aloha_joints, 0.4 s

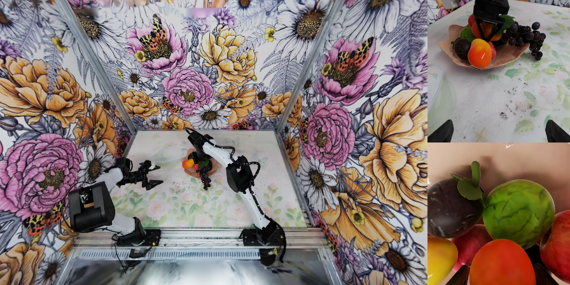R joints 39 136 125 -65 4 14, 410 17 81, 24 10 -97, 42 -91 1, 63. L joints 19 87 46 -43 65 82, 281 240 127, 33 -85 -41, -93 -37 1, 94. Camera -131 -58 889, 65 0 -76, 0 -100 0
[0.339, 1.513, 0.805, -0.746, 1.134, 1.430, 1.00, 0.674, 2.373, 2.177, -1.126, 0.073, 0.236, 0.67]

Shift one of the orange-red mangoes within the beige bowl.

[0.339, 1.513, 0.805, -0.746, 1.134, 1.430, 0.99, 0.674, 2.375, 2.178, -1.133, 0.073, 0.236, 0.24]
